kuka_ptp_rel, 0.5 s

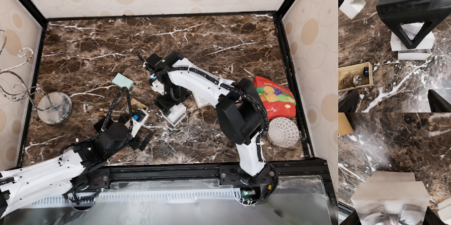R joints 43 122 97 -74 -8 -1, 257 -38 65, -21 0 -98, 67 -73 -14, 76. L joints -56 66 14 13 -7 -6, 190 72 69, 55 -56 -61, -71 -70 0, 94. Camera 4 -27 811, 30 0 -95, -3 -100 -1

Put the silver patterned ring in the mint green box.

R: PTP_REL {A1 0.76, A2 -1.99, A3 -3.34, A4 1.49, A5 -0.12, A6 0.74}
R: GRIP(73.1)
L: PTP_REL {A1 0.01, A2 0.06, A3 0.00, A4 -0.04, A5 0.00, A6 0.00}
L: GRIP(94.2)
